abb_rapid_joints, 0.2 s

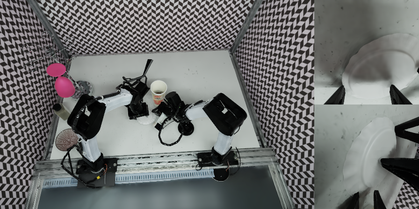R joints 39 103 39 20 -22 -110, 278 -2 17, 29 70 -65, 24 61 76, 17. L joints -37 106 67 -46 10 -44, 251 79 21, -6 -17 -98, 12 -98 16, 61. Camera -146 15 927, 46 -3 -89, -6 -100 0
T_ROB_R: MoveAbsJ [38.8,103.2,39.1,20.3,-21.7,-110.4], vmax, fine, tool0;
T_ROB_R: g_MoveTo 16.8;
T_ROB_L: MoveAbsJ [-37.4,106.2,66.7,-46.3,9.6,-44.4], vmax, fine, tool0;
T_ROB_L: g_MoveTo 61.2;

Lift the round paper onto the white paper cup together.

T_ROB_R: MoveAbsJ [39.8,103.8,39.8,19.3,-23.4,-110.2], vmax, fine, tool0;
T_ROB_R: g_MoveTo 17.0;
T_ROB_L: MoveAbsJ [-37.9,105.2,69.1,-45.3,12.6,-44.3], vmax, fine, tool0;
T_ROB_L: g_MoveTo 60.0;
